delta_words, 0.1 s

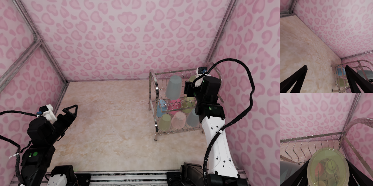R 269 535 513, 6 35 94, 100 -1 -6, 75. L -354 607 392, 19 26 95, 61 -78 9, 93. Camera 875, -2 76 64, 100 2 0

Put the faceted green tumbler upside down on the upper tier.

R right 1 up 3 near 1 cw 1 close 40 L right 0 tipaway 0 open 1
